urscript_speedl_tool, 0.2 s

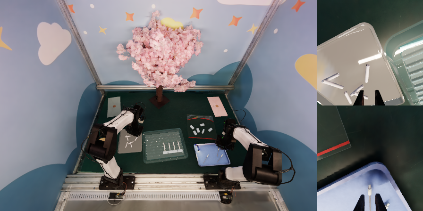R 416 850 330, 1 100 -1, 90 -1 -44, 17. L -156 825 409, -1 100 -4, 94 0 -35, 16. Camera 883, 0 77 63, 100 0 0

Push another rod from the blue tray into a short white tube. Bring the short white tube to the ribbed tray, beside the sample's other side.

speedl(in_tool([0.000, 0.000, 0.000, 0.00, 0.00, 0.00]), a=5) # right
rq_move(210) # right
speedl(in_tool([-0.001, -0.007, 0.062, 0.01, 0.00, 0.02]), a=5) # left
rq_move(210) # left
